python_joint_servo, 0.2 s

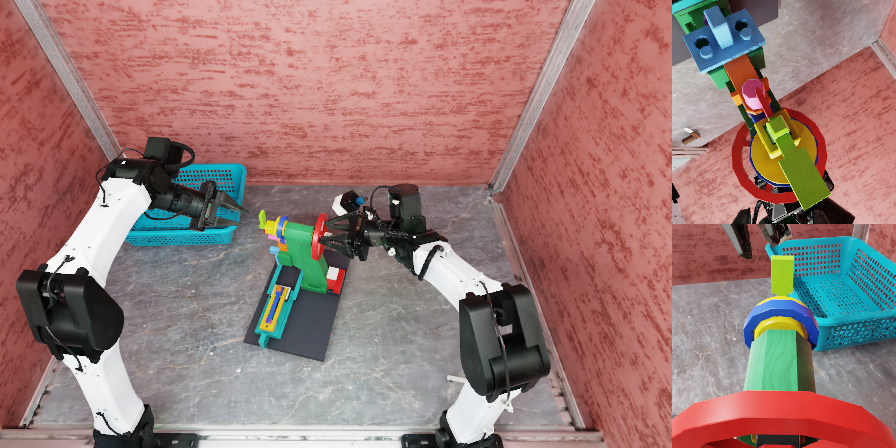R joints 15 98 67 3 -58 -26, 384 -54 229, 23 94 -26, 97 -22 3, 40. L joints -5 110 110 -69 51 -79, 402 134 256, 14 -79 -59, 85 -20 48, 27. Camera -123 -66 882, 63 -1 -78, 0 -100 1
right.servo_j([0.261, 1.702, 1.166, 0.046, -1.020, -0.451])
right.gripper.move(0.040)
left.servo_j([-0.083, 1.915, 1.915, -1.198, 0.897, -1.386])
left.gripper.move(0.027)

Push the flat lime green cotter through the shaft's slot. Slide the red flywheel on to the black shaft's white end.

right.servo_j([0.226, 1.691, 1.142, -0.031, -1.053, -0.483])
left.servo_j([-0.083, 1.922, 1.917, -1.198, 0.894, -1.387])
left.gripper.move(0.026)
